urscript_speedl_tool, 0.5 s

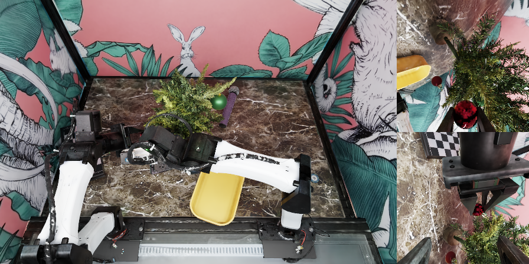R -127 644 347, -53 68 51, -8 -64 77, 79. L -173 683 413, 67 52 53, -22 -54 81, 27. Camera 924, 2 85 53, 100 -2 0

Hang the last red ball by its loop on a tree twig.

speedl(in_tool([0.000, 0.000, 0.000, 0.00, 0.00, 0.00]), a=5) # right
rq_move(38) # right
speedl(in_tool([0.006, -0.007, 0.011, 0.00, 0.00, 0.00]), a=5) # left
rq_move(197) # left
